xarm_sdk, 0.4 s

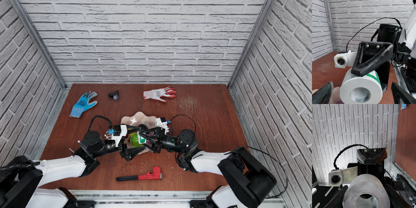R 228 2 231, 18 98 8, -3 9 -100, 52. L 225 10 226, 25 -97 3, -97 -25 2, 88. Camera -118 -48 870, 63 -1 -77, -1 -100 1
right.set_servo_cartesian([228.3, 1.7, 230.8, -85.1, 2.8, -10.5])
right.set_gripper_position(493)
left.set_servo_cartesian([224.9, 9.9, 225.8, 35.4, -87.7, 69.3])
left.set_gripper_position(833)

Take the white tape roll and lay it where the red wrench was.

right.set_gripper_position(298)
left.set_servo_cartesian([228.1, 3.9, 230.0, -5.4, -87.4, 110.7])
left.set_gripper_position(836)
